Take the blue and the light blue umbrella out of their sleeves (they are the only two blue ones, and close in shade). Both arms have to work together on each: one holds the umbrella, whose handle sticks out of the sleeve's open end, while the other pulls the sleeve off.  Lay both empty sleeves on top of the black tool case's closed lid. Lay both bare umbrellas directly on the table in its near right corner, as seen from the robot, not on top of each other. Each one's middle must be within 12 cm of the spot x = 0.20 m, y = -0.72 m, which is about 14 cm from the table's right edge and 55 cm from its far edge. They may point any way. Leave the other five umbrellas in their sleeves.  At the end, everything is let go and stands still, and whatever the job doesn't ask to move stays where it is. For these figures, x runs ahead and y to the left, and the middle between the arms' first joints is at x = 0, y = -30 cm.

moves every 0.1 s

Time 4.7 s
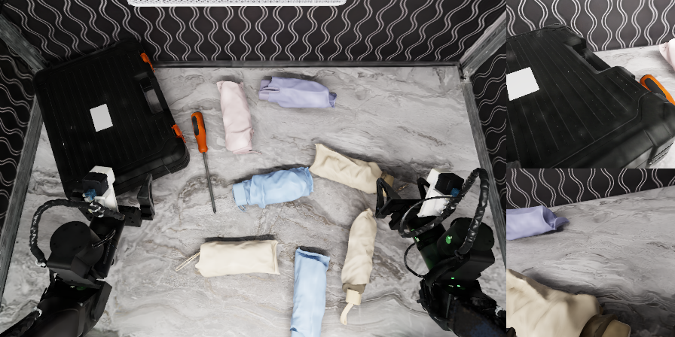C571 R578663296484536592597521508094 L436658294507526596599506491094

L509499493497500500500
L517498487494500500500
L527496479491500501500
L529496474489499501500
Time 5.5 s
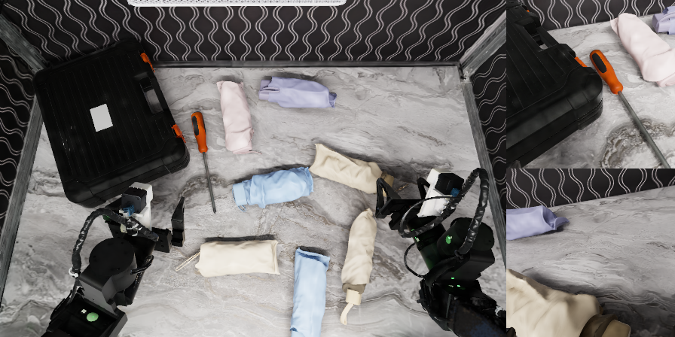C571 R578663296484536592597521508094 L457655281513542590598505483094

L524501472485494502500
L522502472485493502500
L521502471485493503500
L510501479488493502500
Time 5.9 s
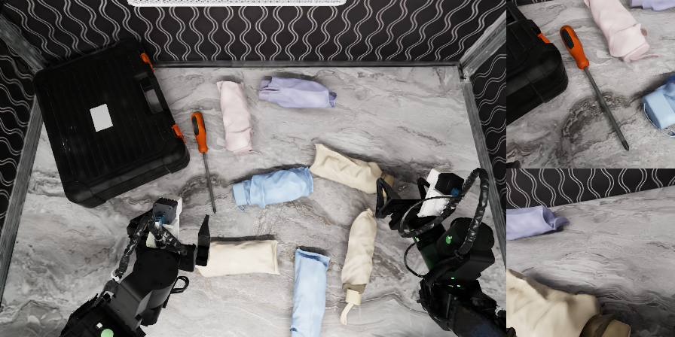C571 R578663296484536592597521508094 L469654272514553583598504481094

L511500479489493503500
L513502477488493503500
L522500473487495503500
L516500480490495503500
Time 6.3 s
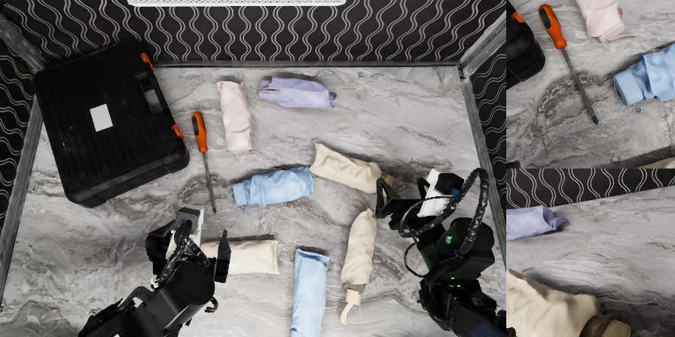C571 R578663296484536592597521508094 L477653266513561578598503481094

L513501480489494504500
L514502478488494504500
L521499474487495504500
L515499478490496503500
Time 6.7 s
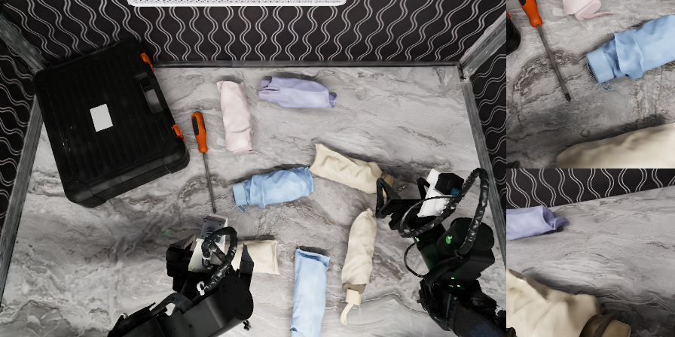C571 R578663296484536592597521508094 L487652258513571570598502480094

L513500478490495504500
L515502476489495505500
L522500474488496505500
L516500478490497504500
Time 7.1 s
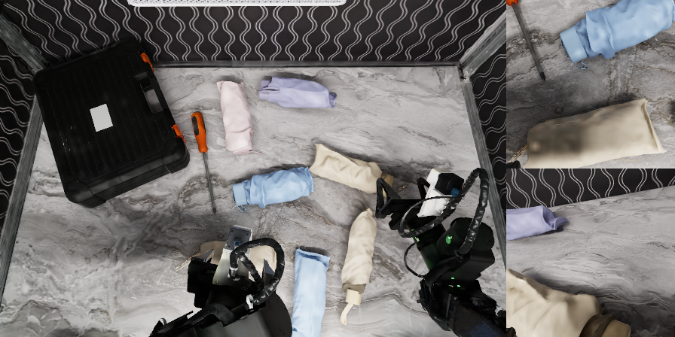C571 R578663296484536592597521508094 L496651252511577563598502480094

L514501477489496504500
L516501475488496505500
L524500472486497505500
L517501475489498504500
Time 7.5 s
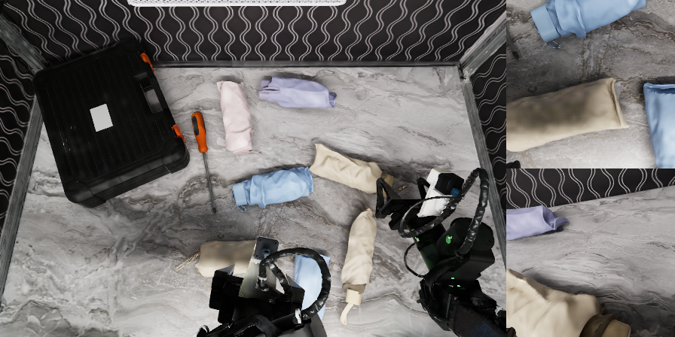C571 R578663296484536592597521508094 L506650245510583554598501480094

L513502475488498505500
L514502474488498506500
L523500471486498506500
L516502475489498506500
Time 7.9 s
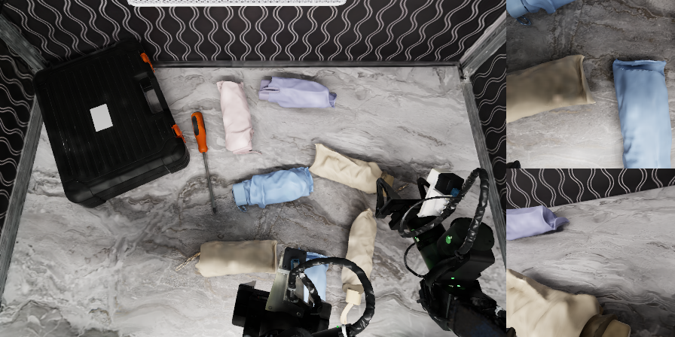C571 R578663296484536592597521508094 L514649239510588547598500480094

L513503474488498507500
L509503476489498507500
L512502477489498507500
L510503478490499506500
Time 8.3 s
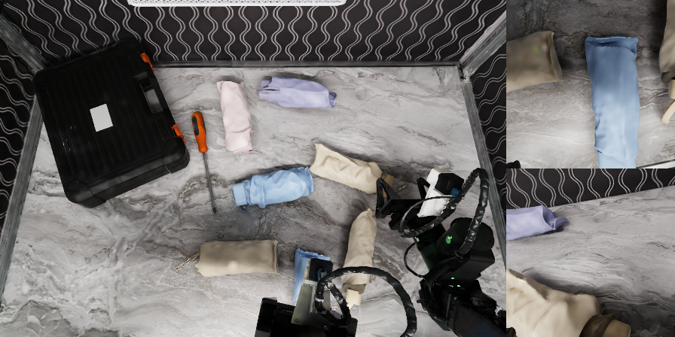C571 R578663296484536592597521508094 L524648232509592537598498480094

L505503481491499507500
L501503484492499507500
L499503487494498507500
L498504488495499506500
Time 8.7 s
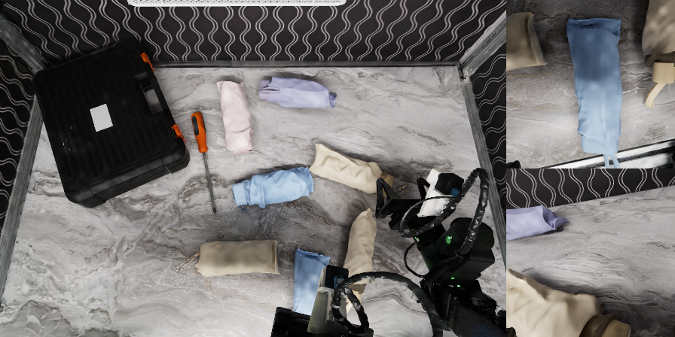C571 R578663296484536592597521508094 L528647228509595531598498479094

L497504490495499506500
L498504491496499506500
L499503492496499505500
L499504491496499506500
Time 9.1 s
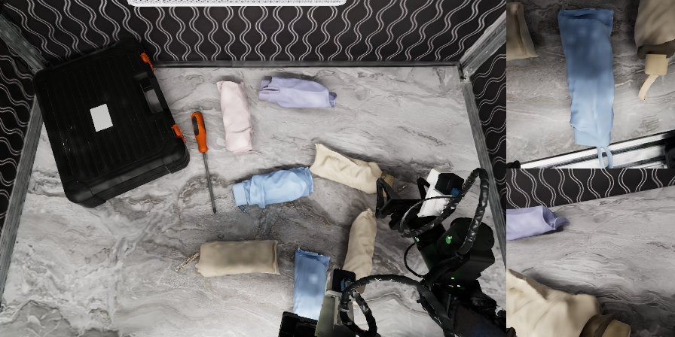C571 R578663296484536592597521508094 L530647226508596528598498479094

L496504493497499506500
L494504495498499506500
L491504496498499506500
L491504497499499505500
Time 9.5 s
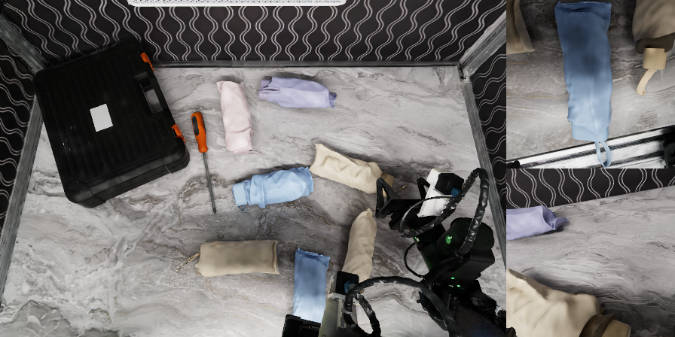C571 R578663296484536592597521508094 L531647225507596526598499479094

L493504498499499504500
L493504498499499504500
L494504498499499504500
L495503499499499503500
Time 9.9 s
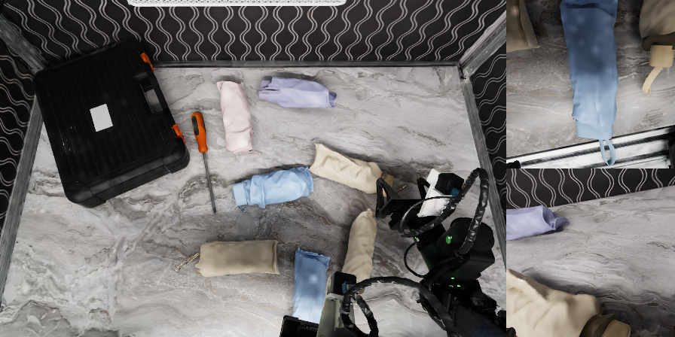C571 R578663296484536592597521508094 L529648225504597526598501480094

L497502499
hold
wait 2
L502506508
L504513516
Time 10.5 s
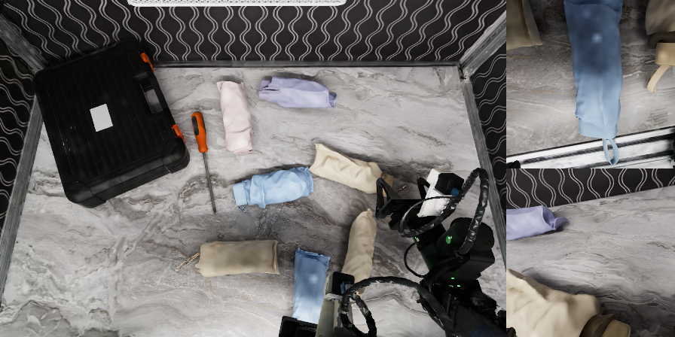C571 R578663296484536592597521508094 L529648224503597525598502480094

L507523526501499500500
L508532534
L509536537
L509538535500501500500
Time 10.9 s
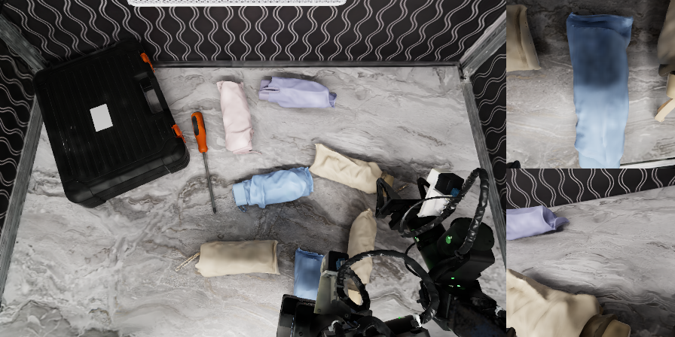C571 R578663296484536592597521508094 L530655232501597525599503484094

L511538532
L511538529501502498500
L510540523
L508539518
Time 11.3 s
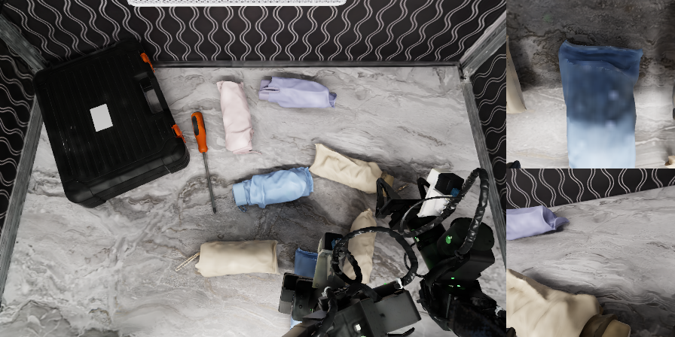C571 R578663296484536592597521508094 L531668241500597525599504485094

L507535513
L507529512
L506524511
L505520510
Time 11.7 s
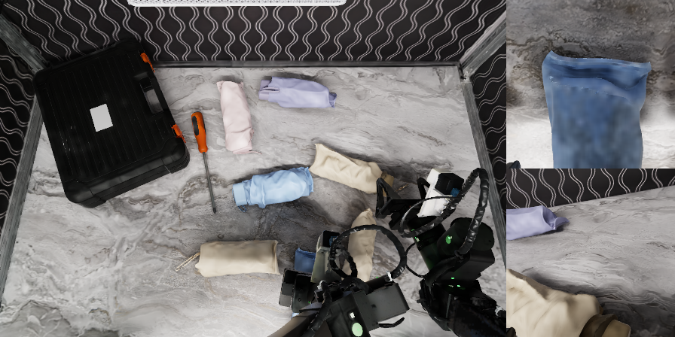C571 R578663296484536592597521508094 L532676243501597525599503484094

L503518509
L502517507
L500517507
L500517506
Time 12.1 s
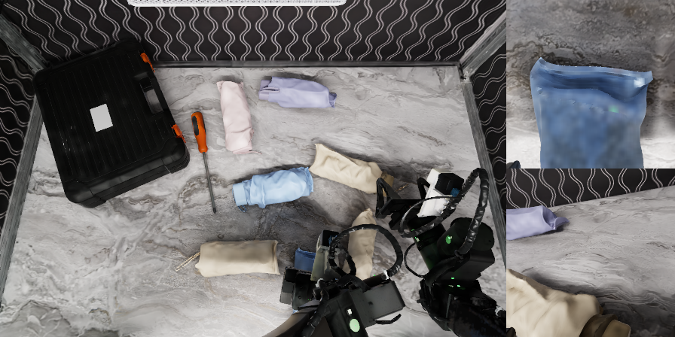C571 R578663296484536592597521508094 L533679243502597525599502483094

L500517507
L499515507
L499512506
L498509505
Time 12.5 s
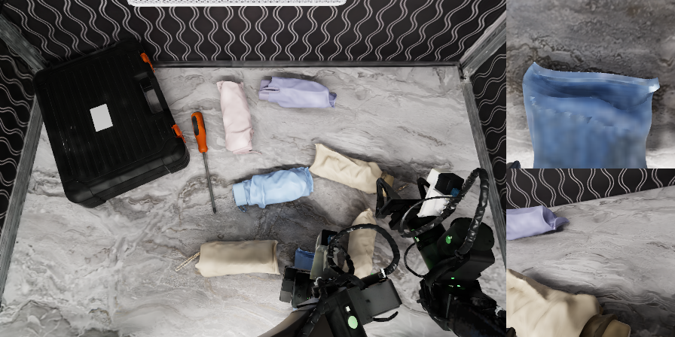C571 R578663296484536592597521508094 L533681244502597525599502484094

L499508505
L498508505
L498508504
L498507504
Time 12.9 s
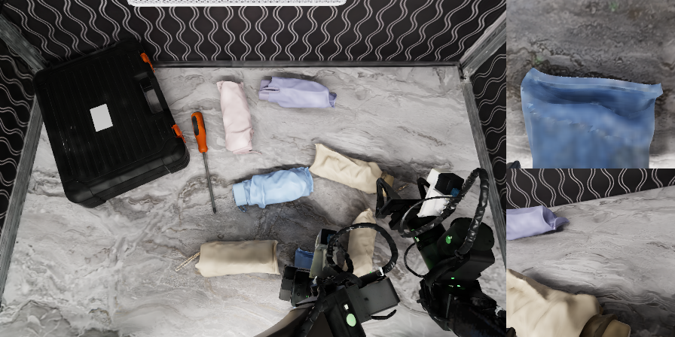C571 R578663296484536592597521508094 L533683244502597526599502483094

L499504502
hold
hold
hold
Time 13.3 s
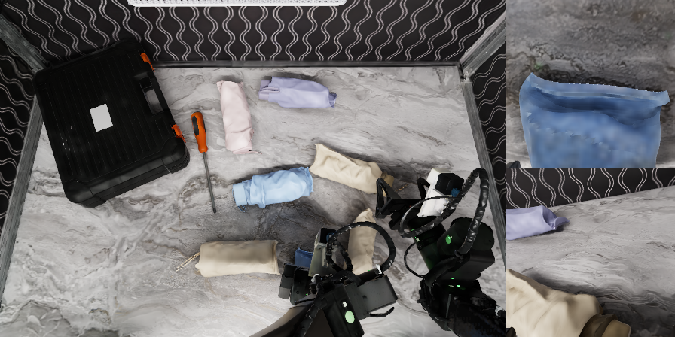C571 R578663296484536592597521508094 L533684245502597526598502482094

hold
hold
R500500500500500500483 L500499500500500500460
R500500500500500500483 L500499500500500500460
R500500500500500500491 L500499500500500500460
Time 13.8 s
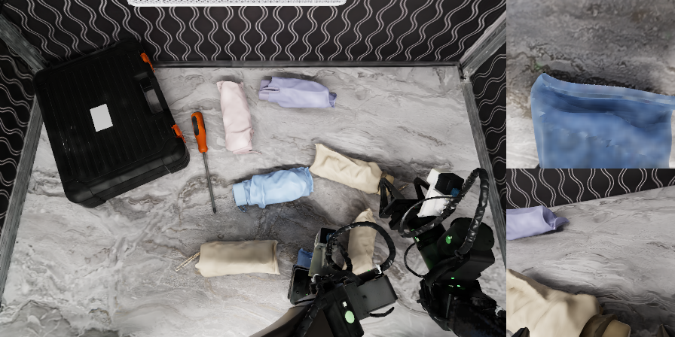C571 R578663296484536592597521508078 L533684245502597526598502482057

L500499500500499500460
L500499500500499500460
L500499500500500500460
L500499500500500500460
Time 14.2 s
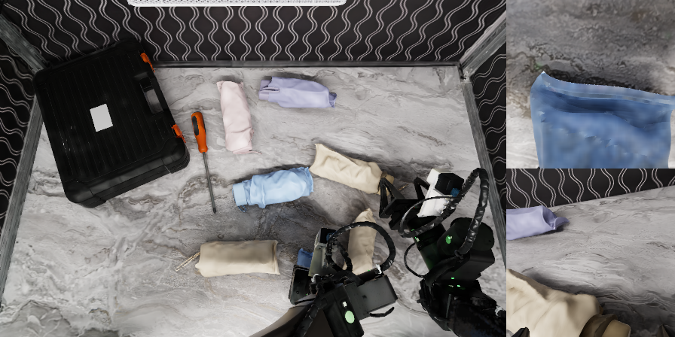C571 R578663296484536592597521508078 L533684245502597525598502482055

hold
L500488500
L500476500
L501462501
